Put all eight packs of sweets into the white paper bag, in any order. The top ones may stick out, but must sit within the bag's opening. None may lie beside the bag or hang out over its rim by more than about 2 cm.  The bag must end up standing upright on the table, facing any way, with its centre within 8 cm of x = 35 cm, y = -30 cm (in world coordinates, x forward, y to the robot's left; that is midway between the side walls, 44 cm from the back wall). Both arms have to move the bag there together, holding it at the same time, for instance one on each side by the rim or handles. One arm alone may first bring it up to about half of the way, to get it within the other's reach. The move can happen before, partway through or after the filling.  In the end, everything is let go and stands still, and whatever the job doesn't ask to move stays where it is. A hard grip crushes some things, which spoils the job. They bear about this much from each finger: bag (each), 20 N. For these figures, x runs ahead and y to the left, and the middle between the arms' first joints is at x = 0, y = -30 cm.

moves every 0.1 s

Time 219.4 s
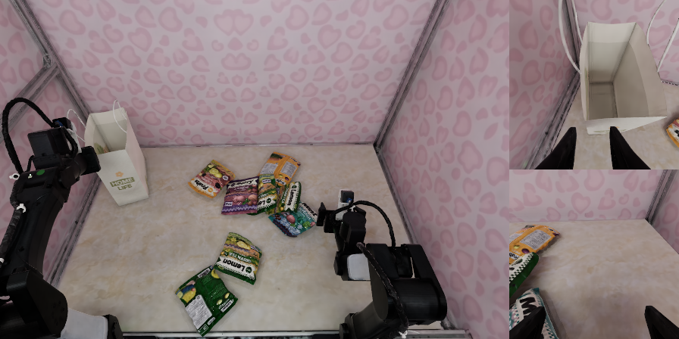C550 R564700375507533594600499494094 L376648386477556579595498530035

L481488506484498496500
L488497501487499497500
L495505495490500498500
L500509491493501498500
L500504494496501499500
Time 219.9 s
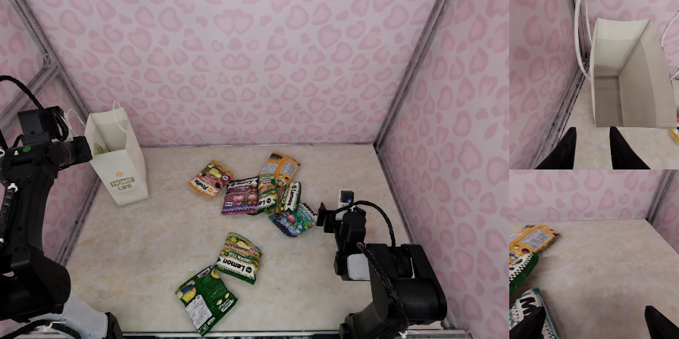C550 R564700375507533594600499494094 L373646388477566572595498532035

L499500497
L498499498
L498498499
L499497500
L500498501
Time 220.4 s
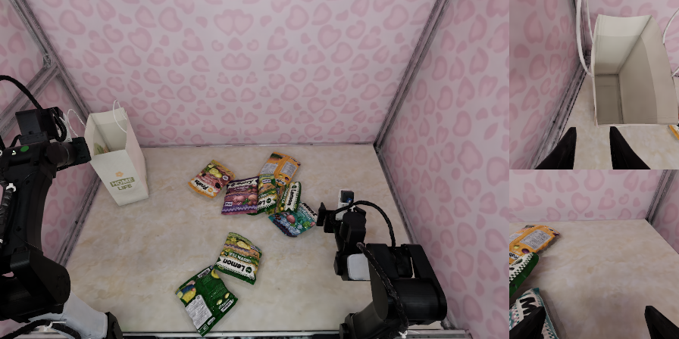C550 R564700375507533594600499494094 L372646387477567571595498532035

hold
hold
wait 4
L497506508
L494511516500501500500
L491516522
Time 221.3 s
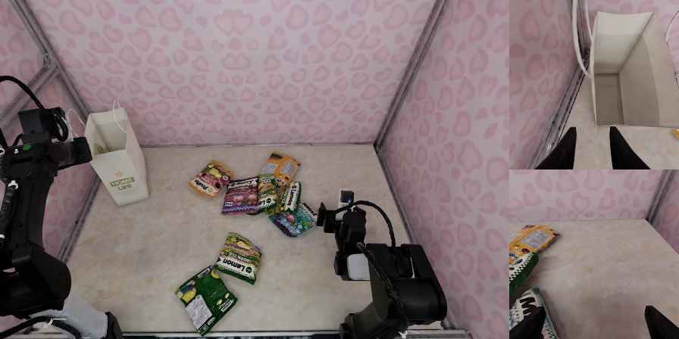C550 R564700375507533594600499494094 L372649389478568570595498531035

L489516525
L490512524503501501500
L491506522504501502500
L493502519505501502500
L495499514504501502500
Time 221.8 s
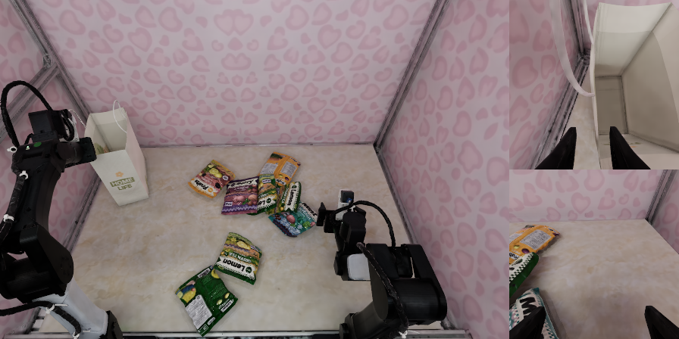C550 R564700375507533594600499494094 L369656397479569570595499530035

L495500512503501501500
L496501511
L495502510
L496503510
L496504509
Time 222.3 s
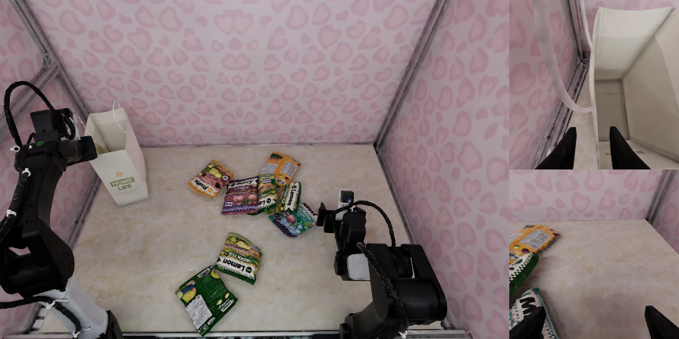C550 R564700375507533594600499494094 L368657400479568571596499529035

L496505510
L497505508
L498504505
L498503503
L499503502
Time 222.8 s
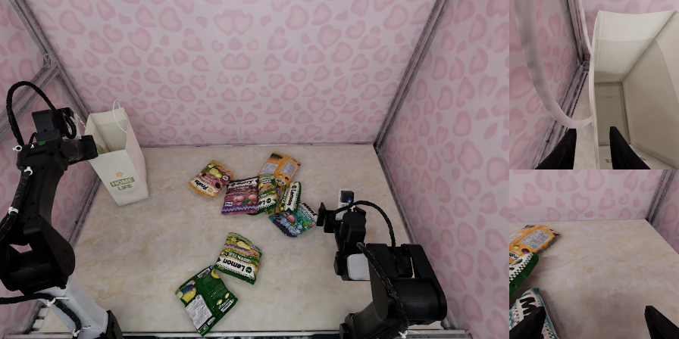C550 R564700375507533594600499494094 L367658402479567571596499529035

L499503502
L498503502
L499503501
L499503501
L499502500
L499502500
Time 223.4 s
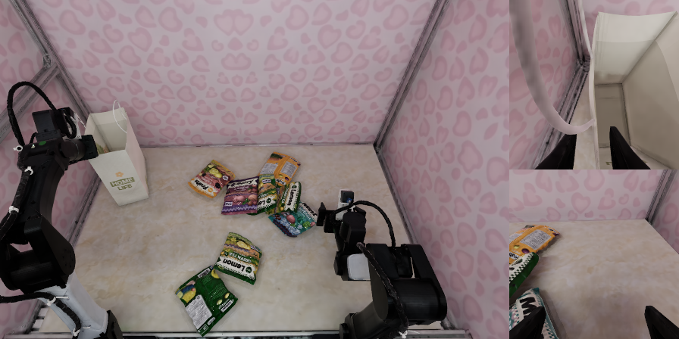C550 R564700375507533594600499494094 L367658402479566572596499529035

L500502499
L500502499
L500502499
L500502499
L500502499
L500502499
L500502499
L500502499
L500502499
L500502499
L500502499
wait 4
L501502499
L501502499500500500471
L500502499500500500471
L501502498499500500486
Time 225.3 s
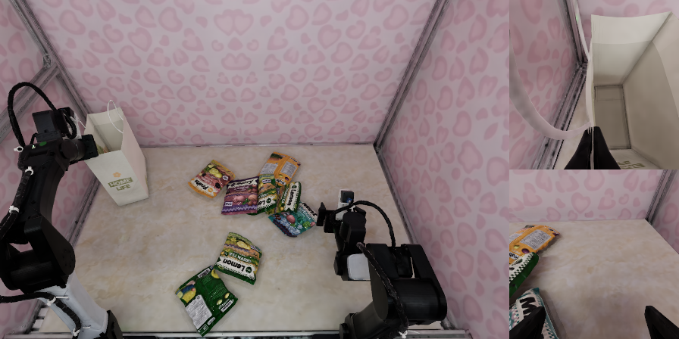C550 R564700375507533594600499494094 L367658403479566573596498529003

L501501497
L501501497
L501501497
L501501497
L501501497
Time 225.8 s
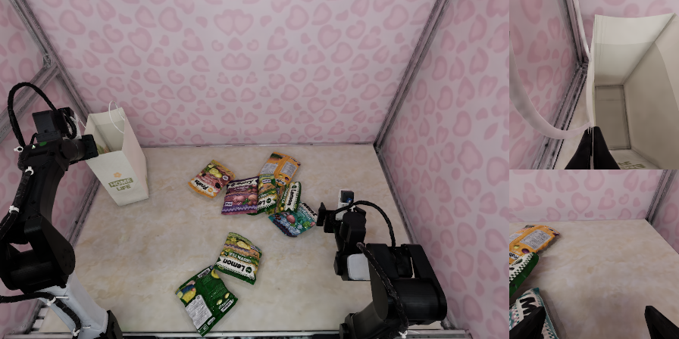C550 R564700375507533594600499494094 L367658403479566573596498529003

L501501497
L501501497
L500501498
L500501497
L500501498
hold
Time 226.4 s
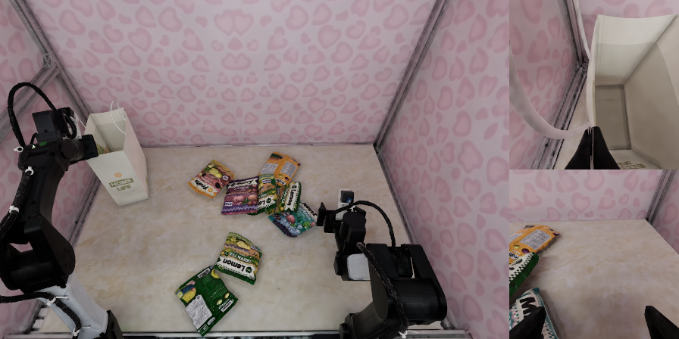C550 R564700375507533594600499494094 L367658403479566573596498529003

L500488499
L500476498
L502471488499503500500
L503467483502506501500
L505471475505509501500
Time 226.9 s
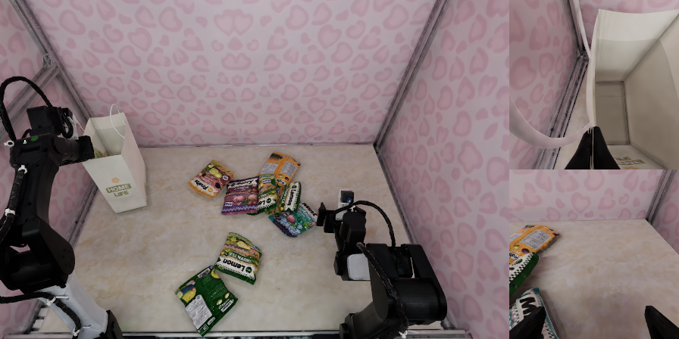C550 R564700375507533594600499494094 L367657396482573566596500527003

L509468467507512501500
L510469476509510501500
L513470480511512501500
L515473481512513501500
L512477487511512501500
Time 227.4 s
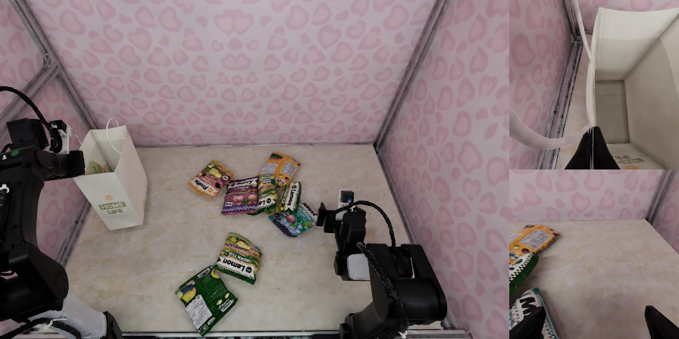C550 R564700375507533594600499494094 L370655380490576564599499517003

L513473485512512501500
L516473483514513501500
L514477488513511501500
L516477485513512501500
L516477487514513502500
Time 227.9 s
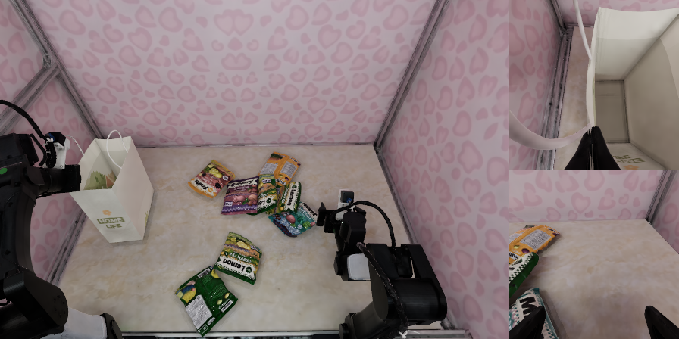C550 R564700375507533594600499494094 L375655369498575566600497507003

L514480490513511502500
L512483494514510502500
L510486500514509502500
L508489502513508501500
L505488508513506502500
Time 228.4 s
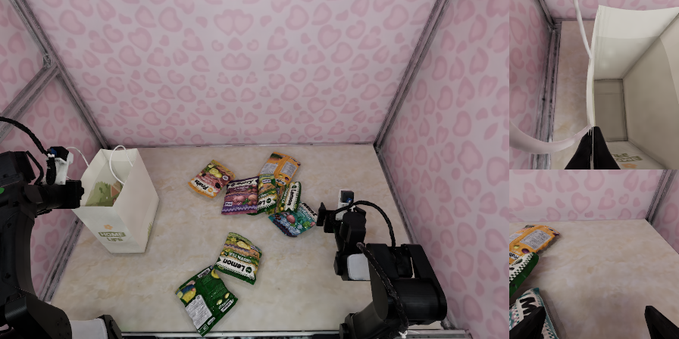C550 R564700375507533594600499494094 L379657361503574567600497499003

L503490512513505502500
L502489514512504501500
L501489515511503501500
L500491515510503501500
L500492514510503501500
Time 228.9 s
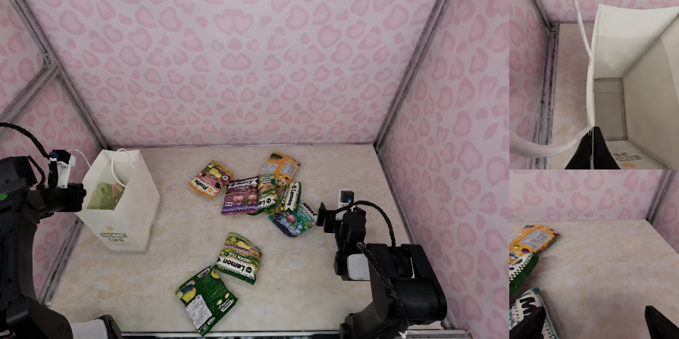C550 R564700375507533594600499494094 L380659361504572569600497497003

L500494513510503501500
L500497513509503501500
L500498513508502501500
L500498513506502500500
L500498512505502500500
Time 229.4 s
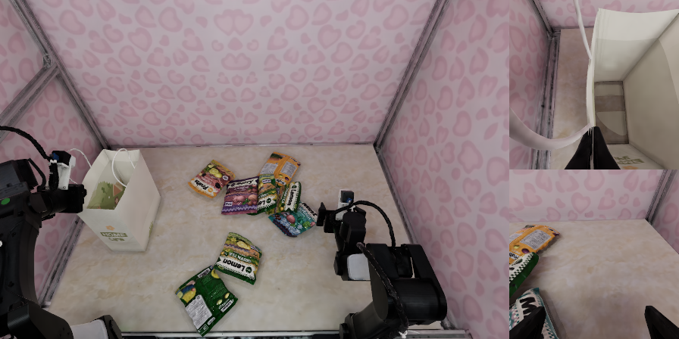C550 R564700375507533594600499494094 L380659361504570572600498496003

L500498511505502500500
L500497511505502500500
L500497511505502500500
L500498511505502500500
L500497510505502500500
L500497508504502500500
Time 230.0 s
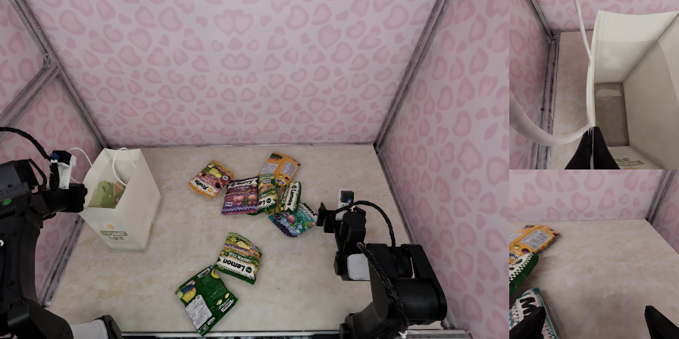C550 R564700375507533594600499494094 L380659363505568573600498495003

L500497506503501500500
L500497504
L500497502
L500497501
L500497501
L500497501
L500497500
L499497500
L499497500
L500497500
L500497501
L500497501
L500497500
L500497500
L500497500
L500498500
L500498500
L500493507
L500488513
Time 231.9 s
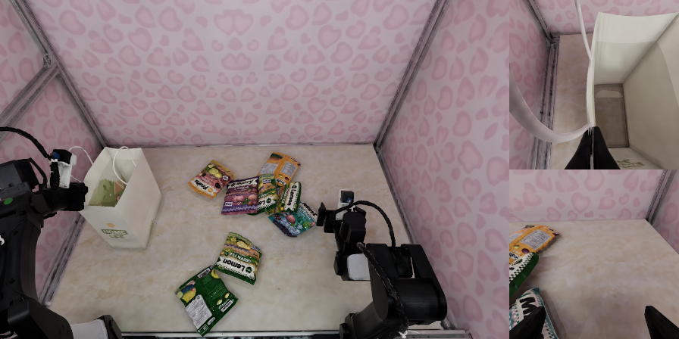C550 R564700375507533594600499494094 L380659364505567574600498494003

L499488519
L500491520
L500496516
L498496512
L496496510
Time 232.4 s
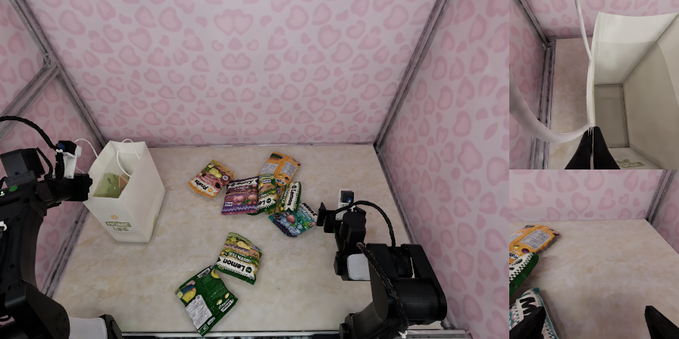C550 R564700375507533594600499494094 L381658370507568573600497493003

L496496510502498502500
L496497511502498502500
L497499512
L496500513
L496499511
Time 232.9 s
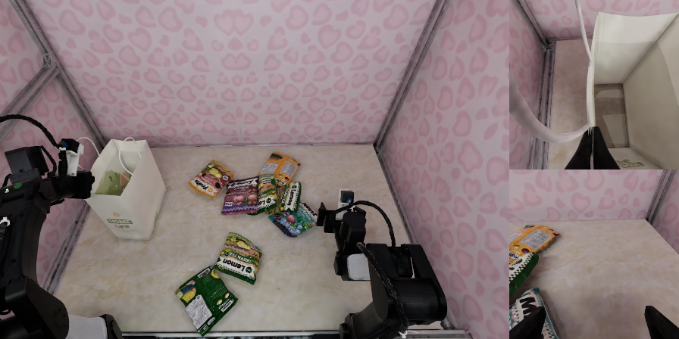C550 R564700375507533594600499494094 L381659373507567574600497493003

L496498508
L496497505
L497497504
L497497504
L497497503
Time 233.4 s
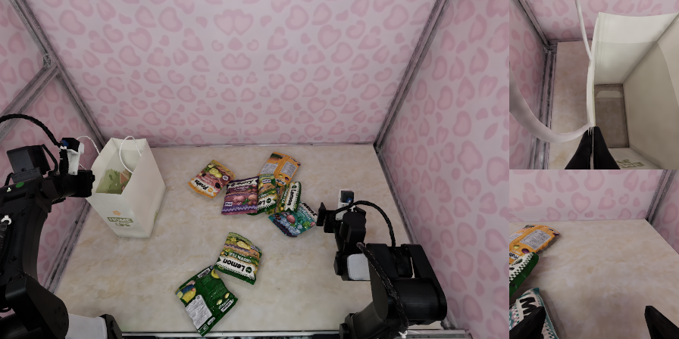C550 R564700375507533594600499494094 L381659374506567574600498494003

L497497502
L498497501
L499498501
L500498501
hold
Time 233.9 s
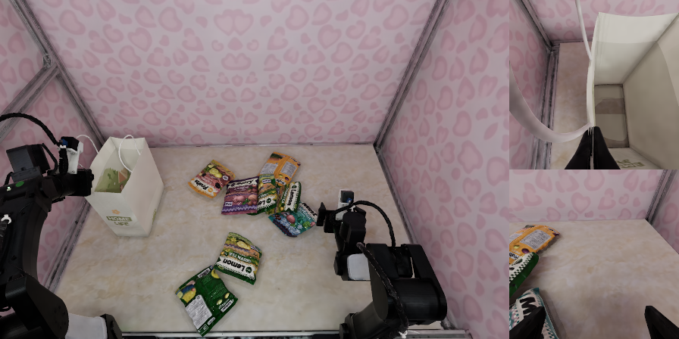C550 R564700375507533594600499494094 L380659374505567574600499495003

hold
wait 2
L501500500500500499536
L500500500500500499536
L501500500500500499519
L501501499
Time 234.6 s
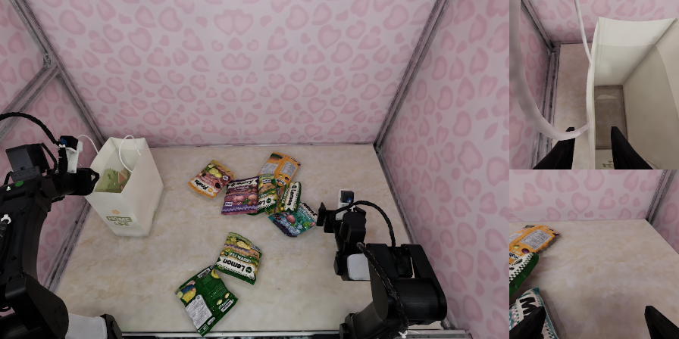C550 R564700375507533594600499494094 L380658375505566575600498495038

L501502499
L501502499
L501502499
L501502499
L501502499
L501502499
L501502499
L501502499
L501502499
L500502499
L500502499
L500502499
L501502499
L500502499
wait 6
L500487491
L498474482
L503467471499502500500
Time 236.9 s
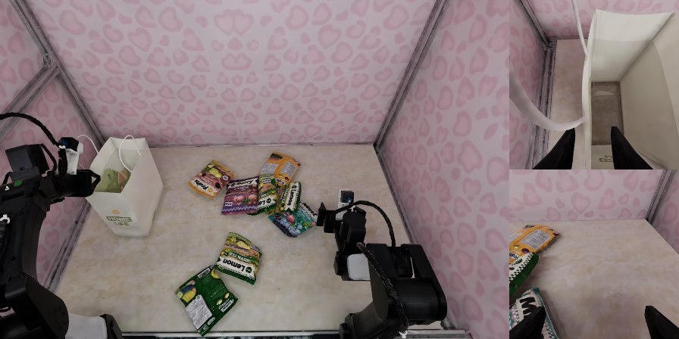C550 R564700375507533594600499494094 L381658372506568573600496495038

L505460462500503500500
L509466463499504500500
L517486463496506496500
L522505465493508493500
L526518463490509491500
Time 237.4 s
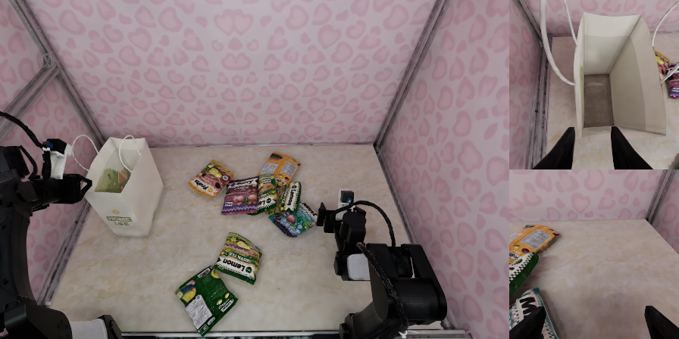C550 R564700375507533594600499494094 L385650360513570571599491491038

L520516471492507494500
L521518473492508493500
L522520474492509492500
L525525472491510491500
L527527471491510490500
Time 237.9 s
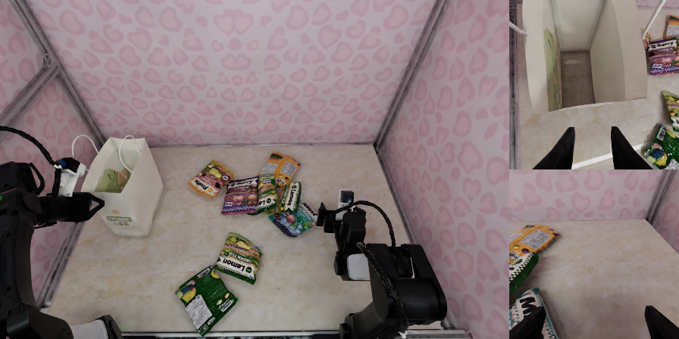C550 R564700375507533594600499494094 L393660351527576559596479484038

L528527471491511489500
L527524473492511489500
L527524473492511489500
L528524472492511489500
L527522472492511489500
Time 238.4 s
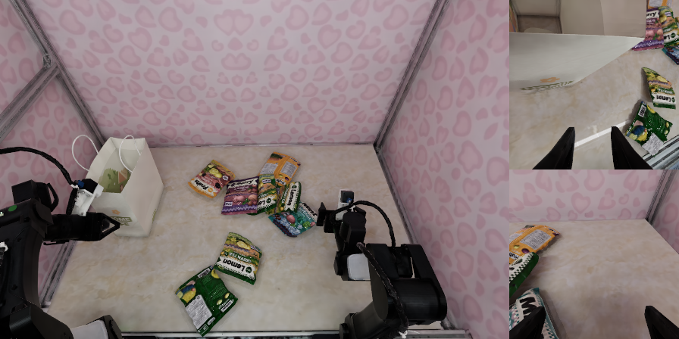C550 R564700375507533594600499494094 L402673341543578545590463478038

L529522472492511488500
L530523472491512487500
L528521475492511488500
L528522477491512487500
L530525478490512486500
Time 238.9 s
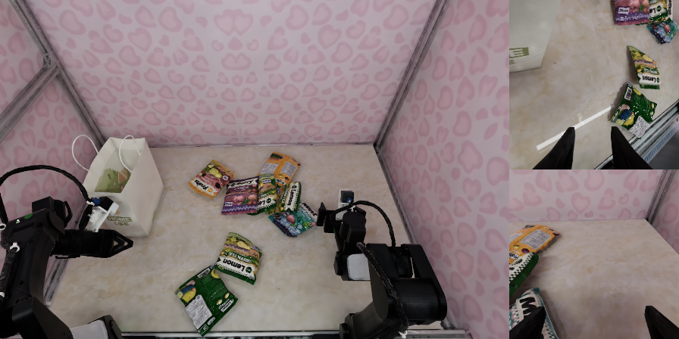C550 R564700375507533594600499494094 L410684333558576530582449473038

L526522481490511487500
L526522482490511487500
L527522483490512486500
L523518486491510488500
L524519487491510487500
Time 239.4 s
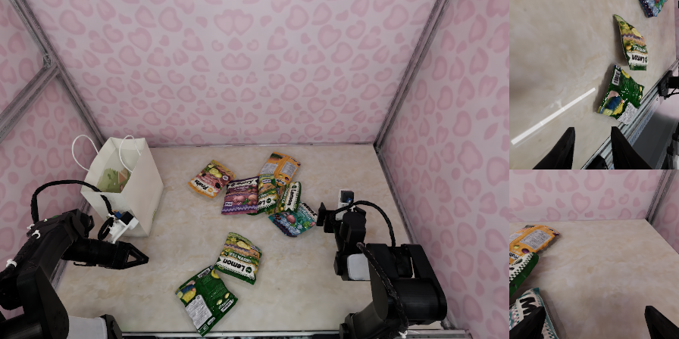C550 R564700375507533594600499494094 L419695327571570510569433473038

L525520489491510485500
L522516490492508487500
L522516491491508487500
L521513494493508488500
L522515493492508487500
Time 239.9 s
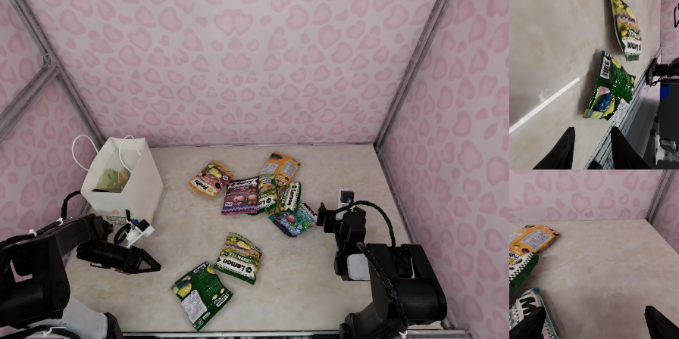C550 R564700375507533594600499494094 L427705324580560494557422475038

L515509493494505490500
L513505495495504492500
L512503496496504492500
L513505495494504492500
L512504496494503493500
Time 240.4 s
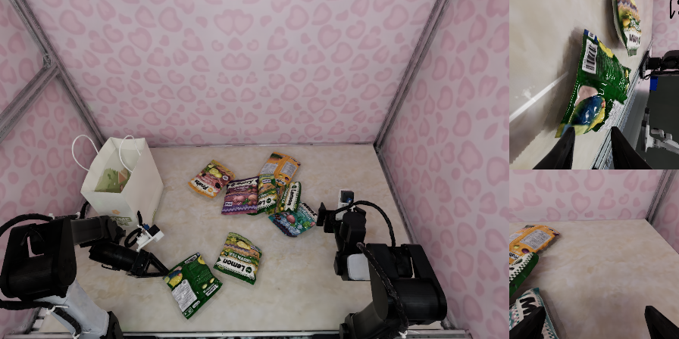C550 R564700375507533594600499494094 L431710323583553485549416477038

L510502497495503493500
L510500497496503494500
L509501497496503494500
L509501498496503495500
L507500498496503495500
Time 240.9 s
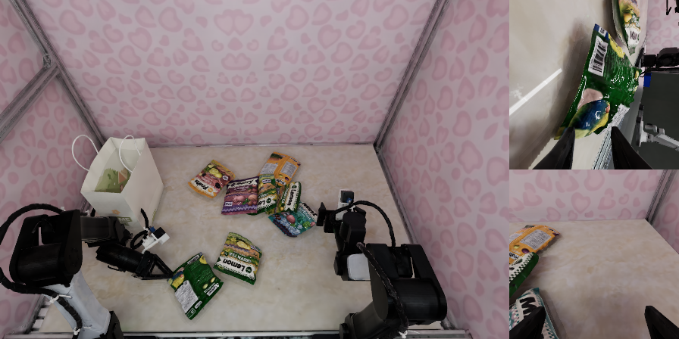C550 R564700375507533594600499494094 L434712322585548481545413479038

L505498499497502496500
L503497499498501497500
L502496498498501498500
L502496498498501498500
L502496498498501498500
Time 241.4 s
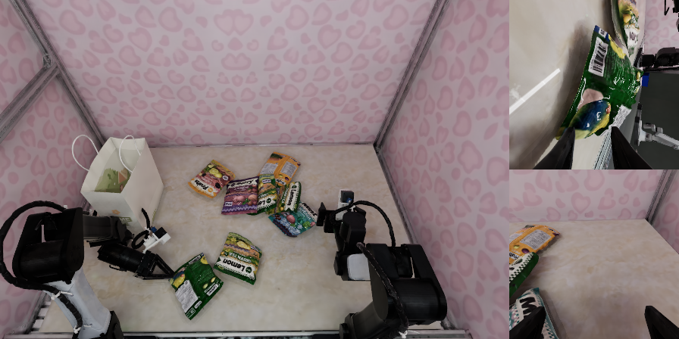C550 R564700375507533594600499493094 L435713322586547480543412479038

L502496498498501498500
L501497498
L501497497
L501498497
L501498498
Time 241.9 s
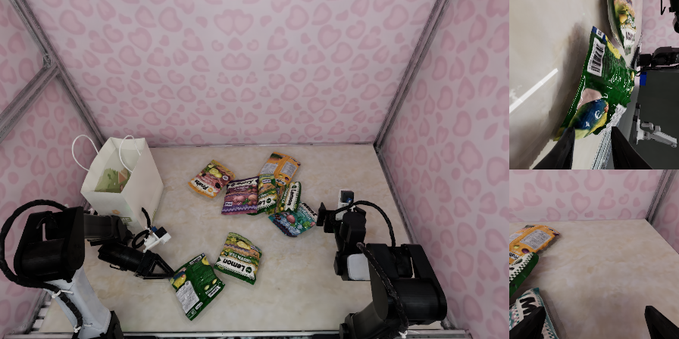C550 R564700375507533594600499494094 L435712322587545479542411480038

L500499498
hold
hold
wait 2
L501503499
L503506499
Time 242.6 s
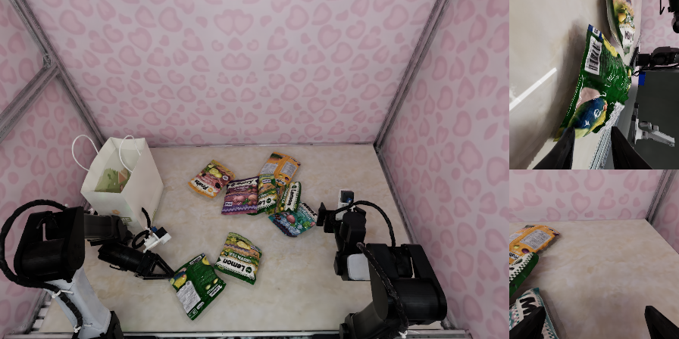C550 R564700375507533594600499494094 L436712322587545479541411480038

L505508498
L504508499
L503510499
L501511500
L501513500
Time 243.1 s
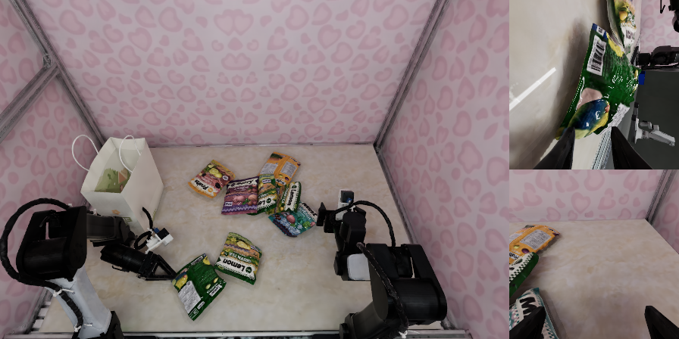C550 R564700375507533594600499494094 L437713321587544478540411481038

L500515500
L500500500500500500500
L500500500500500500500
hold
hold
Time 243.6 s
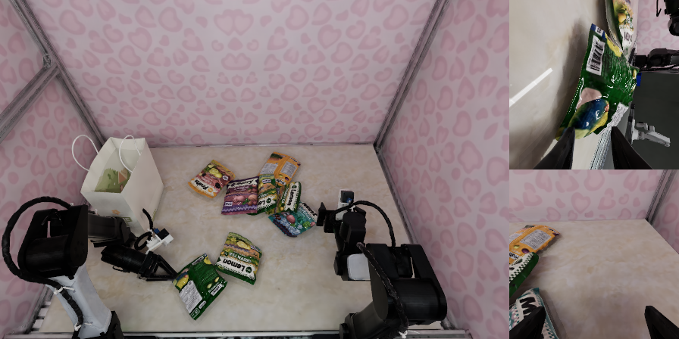C550 R564700375507533594600499494094 L437713321588542479539409483038

hold
L491498506502499501500
L484495510503498501500
L480494512504498501500
L484496508503498501500
L487499504502498501500
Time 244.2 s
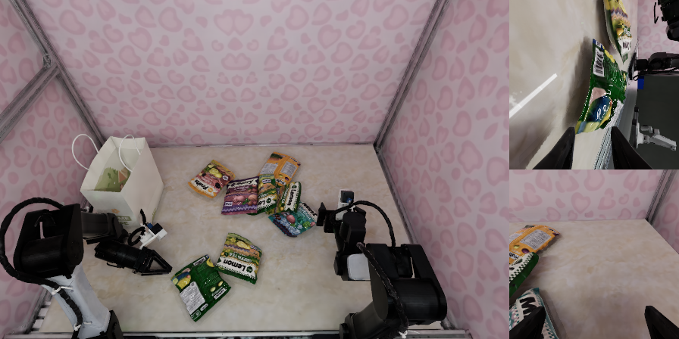C550 R564700375507533594600499494094 L433711325589543483540411479038

L489501503502498500500
L488502506502497500500
L489502507502497500500
L490502507502497501500
L490501506503497501500
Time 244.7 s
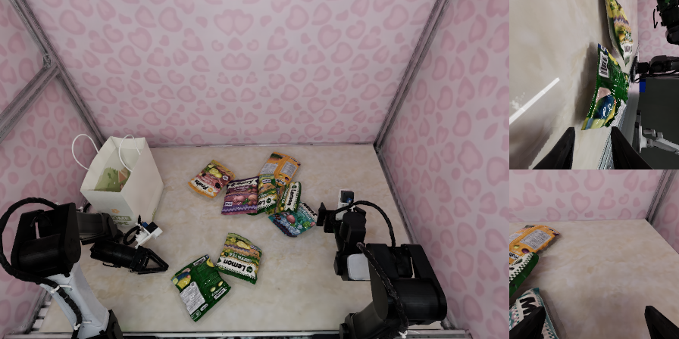C550 R564700375507533594600499494094 L430712327589544488540411478038

L490502507503496501500
L490502507503497501500
L493502506503498501500
L495502505503499501500
L496502503
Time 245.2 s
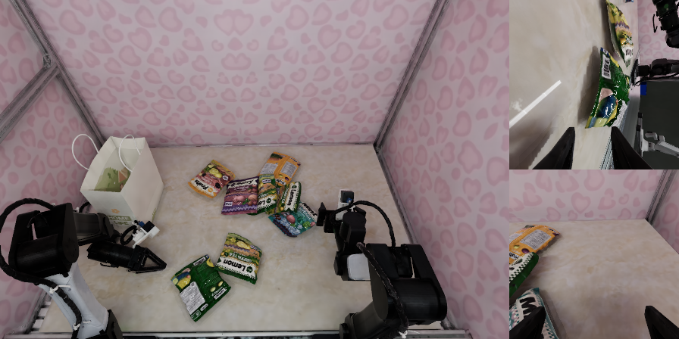C550 R564700375507533594600499494094 L428712328589544490541412477038

L496502503
L496502503
L496502503
L497502502
L499501501
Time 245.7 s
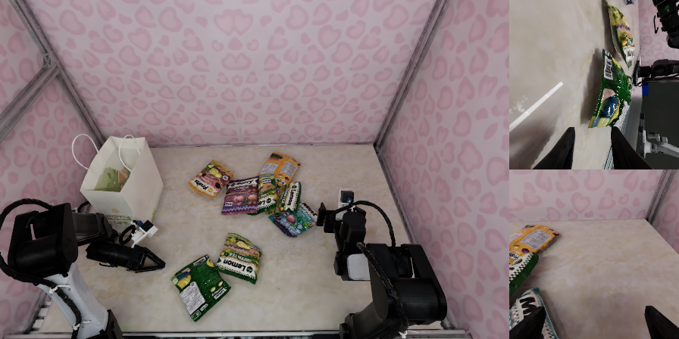C550 R564700375507533594600499494094 L427712329589544492542412476038

hold
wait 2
L502502500
L505504500
L507505500
L509506499
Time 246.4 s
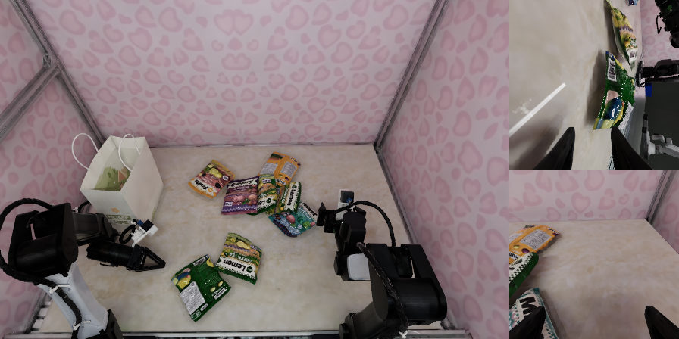C550 R564700375507533594600499494094 L427713330589546493543413474038

L510505497497499499500
L509506496497499498500
L507507497497498498500
L505507498497498498500
L505506498497498498500
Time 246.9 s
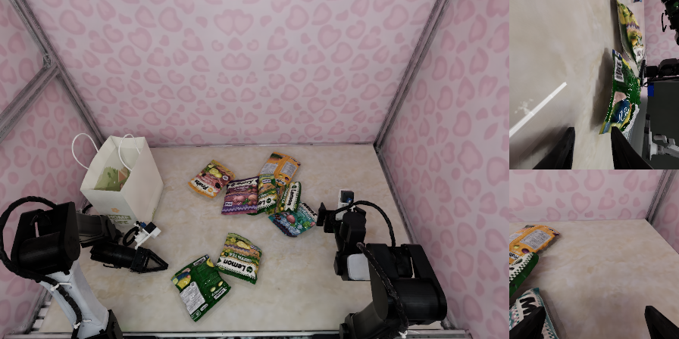C550 R564700375507533594600499494094 L428716330588546492543413474038

L505506498498498498500
L505508498
L500500500500500500500
L500500500500500500500
hold
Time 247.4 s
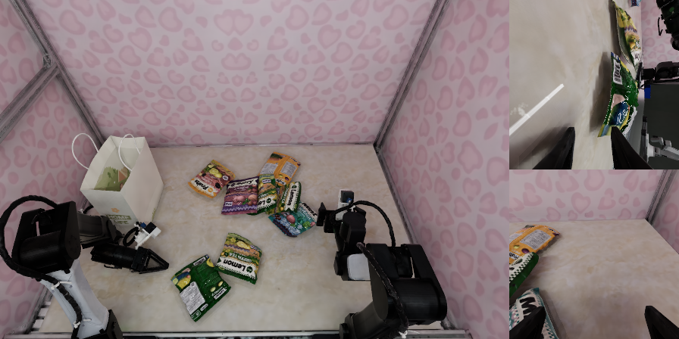C550 R564700375507533594600499494094 L429716330589544493542412476038

hold
L510498497499504500500
L520495496498507500500
L526496496498506500500
L525496498498503500500
L520496501
L514496501
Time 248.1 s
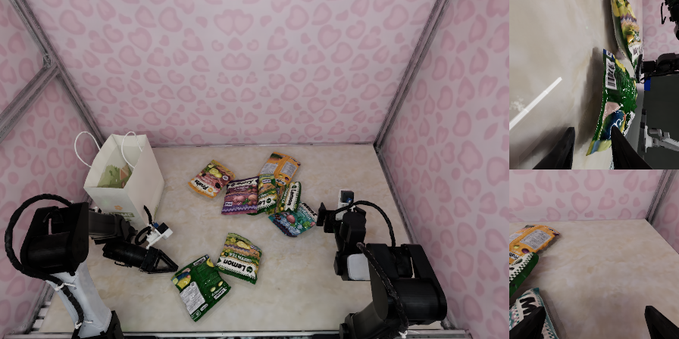C550 R564700375507533594600499494094 L437716328588545485541412474038

L513496501500497499500
L512495501501497499500
L513495500501497498500
L513495500501498498500
L513495500500498498500
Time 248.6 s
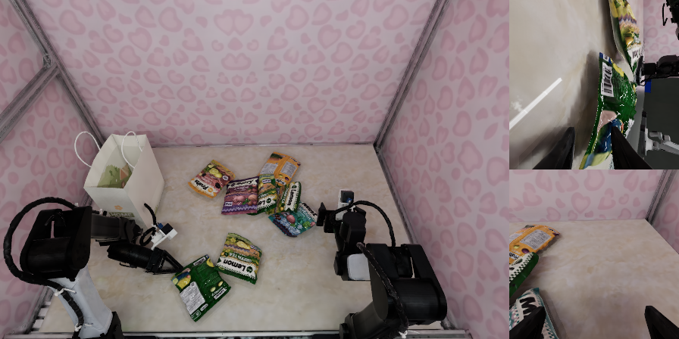C550 R564700375507533594600499494094 L440716328588546486542413475038

L513495500501498498500
L511494500501498498500
L507494501501498498500
L505494502501498497500
L504494501501498497500
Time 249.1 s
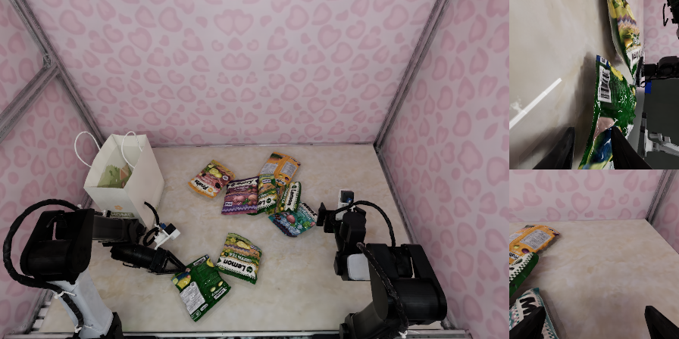C550 R564700375507533594600499494094 L442716328588546486542413475038

L504494501501498497500
L504494500501498497500
L504495500
L503495500
L502497501
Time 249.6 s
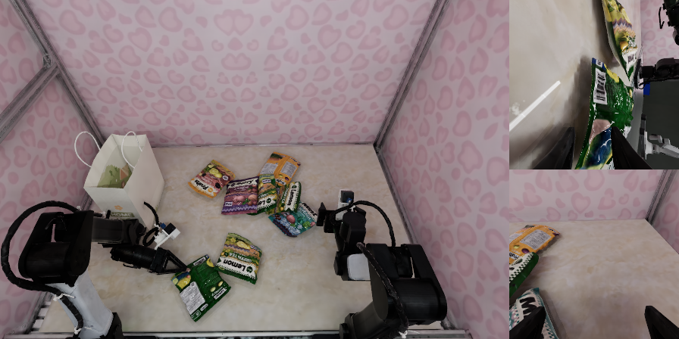C550 R564700375507533594600499494094 L443715328589545488541412475038

L501498500
hold
hold
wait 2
L503501498
L505502497499500500500
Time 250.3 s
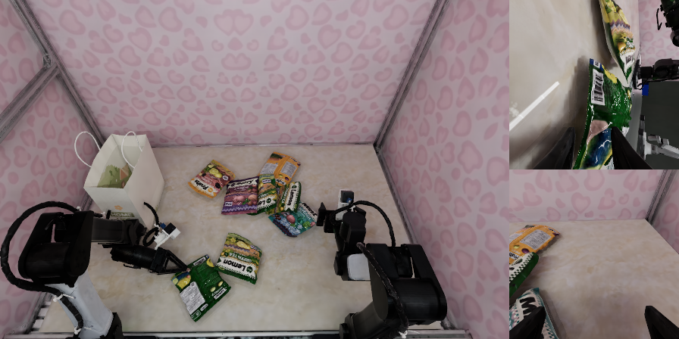C550 R564700375507533594600499493094 L444715327589544488540412475038

L506502497
L503501500
L501501502
L500500502
hold
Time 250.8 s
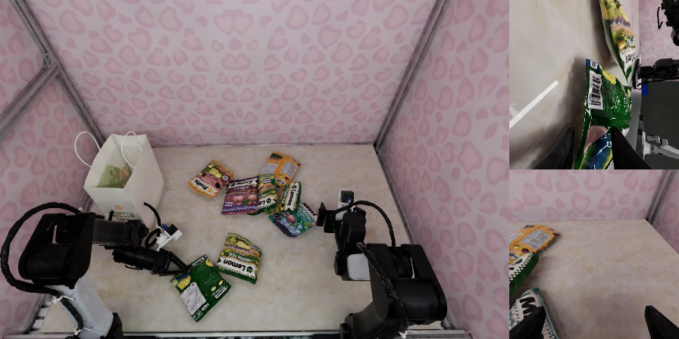C550 R564700375507533594600499493094 L445715327589544487540412476038

hold
hold
L500500501500499500495
L500500501500500500495
L500500500500500500494
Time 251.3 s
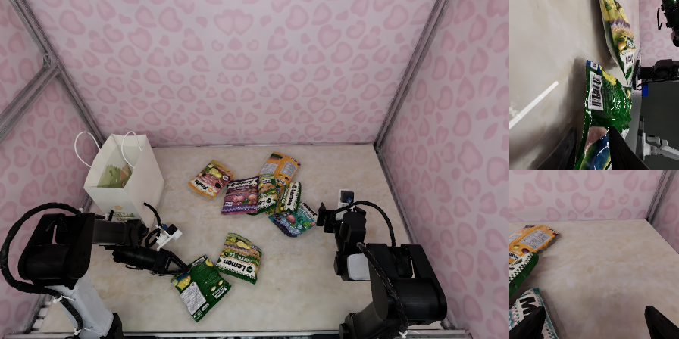C550 R564700375507533594600499493094 L445715327589544488540412476033

L500500500500500500494
L500500500500500500494
L500500500500500500494
L500500500500500500494
L500500500500500500494
